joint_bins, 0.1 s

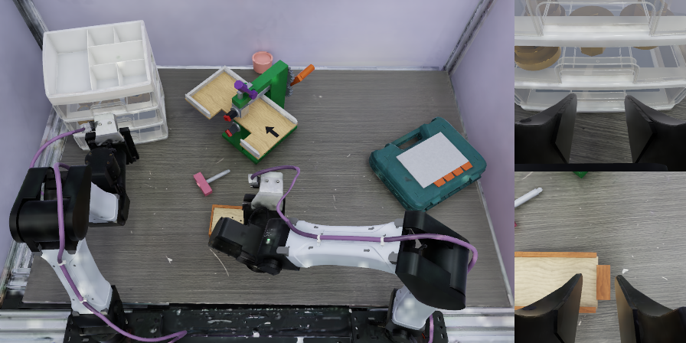R joints 71 96 61 -33 58 63, 227 -20 117, 86 -7 -50, -7 -100 2, 32. L joints 2 107 30 71 -8 0, 448 343 94, 98 17 -11, 17 -99 0, 47. Camera -153 4 980, 49 -1 -87, -1 -100 0

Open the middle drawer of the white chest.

128 128 128 128 128 128 91 128 129 128 127 127 128 132
